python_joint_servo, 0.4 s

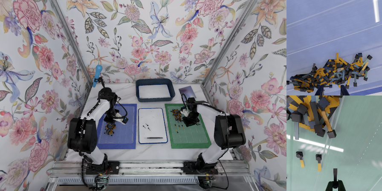R joints 6 96 60 -56 0 -11, 273 -279 43, -4 -1 -100, 29 -96 0, 6. L joints -9 94 68 -65 0 101, 278 266 91, 0 0 -100, -94 33 0, 21. Camera -138 65 873, 64 -1 -76, 0 -100 1
right.servo_j([0.098, 1.683, 1.051, -0.981, 0.007, -0.199])
right.gripper.move(0.006)
left.servo_j([-0.154, 1.633, 1.189, -1.136, 0.008, 1.767])
left.gripper.move(0.021)

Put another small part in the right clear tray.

right.servo_j([0.091, 1.689, 0.993, -0.897, 0.010, -0.189])
right.gripper.move(0.001)
